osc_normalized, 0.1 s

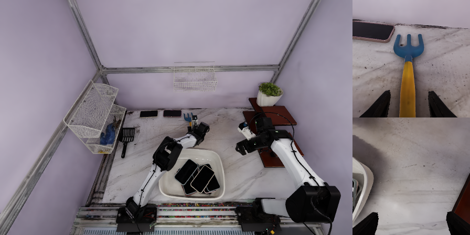R 297 -276 179, 37 17 -91, 42 -91 0, 88. L 535 -18 44, 85 12 -51, 14 -99 -1, 53. Camera -130 83 911, 66 2 -75, 0 -100 -2

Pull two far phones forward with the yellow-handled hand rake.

[0.000, 0.000, 0.000, 0.000, 0.000, 0.000, -1.00, -0.003, 0.000, -0.066, 0.002, 0.002, -0.003, -0.17]
